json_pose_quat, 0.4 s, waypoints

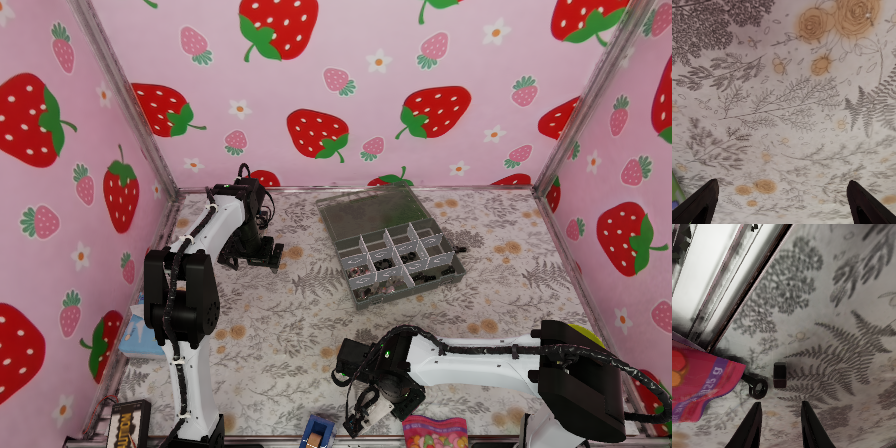R 113 -57 56, 7 -9 -99, 79 62 0, 31. L 402 256 102, 0 0 -100, -12 -99 0, 96. Camera -124 46 900, 64 1 -77, 0 -100 -2
{"right": {"position": [0.113, -0.057, 0.056], "rotation": [0.052, 0.436, 0.898, -0.023], "gripper": 0.031}, "left": {"position": [0.402, 0.256, 0.102], "rotation": [0.002, -0.998, 0.060, 0.002], "gripper": 0.096}}

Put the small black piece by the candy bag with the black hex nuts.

{"right": {"position": [0.111, -0.058, 0.017], "rotation": [0.050, 0.468, 0.882, -0.019], "gripper": 0.035}, "left": {"position": [0.401, 0.256, 0.101], "rotation": [0.002, -0.999, 0.054, 0.002]}}
